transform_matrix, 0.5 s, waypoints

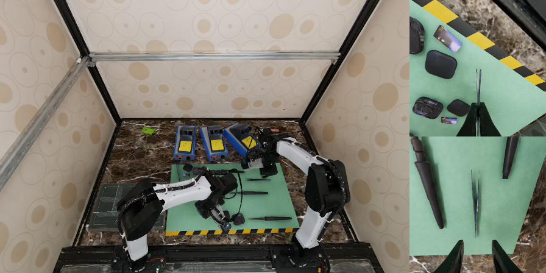R 333 -229 76, 0 -1 -100, 100 -1 0, 35. L 163 32 61, -2 1 -100, -56 83 2, 3. Camera -118 64 898, 63 -2 -77, -2 -100 1
right matrix: 0.006 1.000 0.004 0.333 1.000 -0.006 -0.008 -0.229 -0.008 0.004 -1.000 0.076; gripper: 0.035
left matrix: -0.830 -0.557 -0.020 0.163 -0.557 0.830 0.013 0.032 0.010 0.022 -1.000 0.061; gripper: 0.003

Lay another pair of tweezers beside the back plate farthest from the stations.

right matrix: 0.006 1.000 0.005 0.333 1.000 -0.006 -0.010 -0.229 -0.010 0.005 -1.000 0.076
left matrix: -1.000 -0.012 0.002 0.132 -0.012 1.000 -0.017 -0.001 -0.001 -0.017 -1.000 0.047; gripper: 0.000
